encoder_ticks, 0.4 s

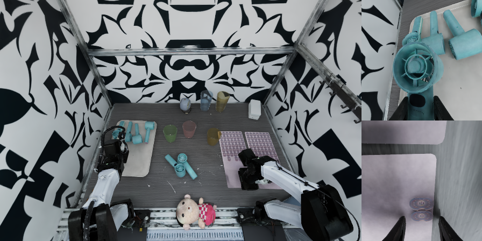R joints 16 69 30 -51 0 105, 147 -264 19, 0 0 -100, -100 -1 0, 41. L joints 11 60 28 -7 -8 24, 303 392 110, 71 29 -65, 2 -92 -40, 31. Camera -119 66 887, 62 -1 -78, -1 -100 0
2232,2828,2389,1468,2051,3244,41,2171,2735,2362,1973,1951,2319,31

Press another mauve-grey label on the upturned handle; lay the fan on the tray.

2232,2828,2389,1468,2051,3244,41,2174,2813,2262,2186,1957,2324,17
